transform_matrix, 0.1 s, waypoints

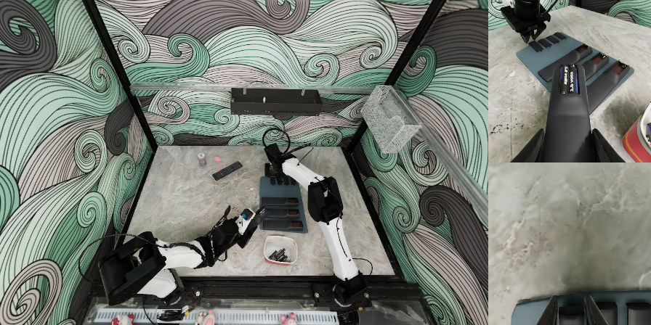R 541 -98 30, 45 -1 -89, -1 -100 1, 27. L 231 27 95, 63 -63 -45, -71 -71 0, 44. Camera -119 64 901, 64 -1 -77, 1 -100 2
right matrix: 0.894 -0.009 0.447 0.541 -0.006 -1.000 -0.009 -0.098 0.448 0.005 -0.894 0.030; gripper: 0.027
left matrix: 0.315 -0.707 0.633 0.231 -0.321 -0.707 -0.630 0.027 0.893 -0.005 -0.449 0.095; gripper: 0.044

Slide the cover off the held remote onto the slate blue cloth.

right matrix: 0.895 -0.012 0.446 0.541 -0.007 -1.000 -0.012 -0.098 0.446 0.007 -0.895 0.030; gripper: 0.029
left matrix: 0.318 -0.700 0.640 0.231 -0.319 -0.714 -0.623 0.027 0.893 -0.006 -0.450 0.095; gripper: 0.000
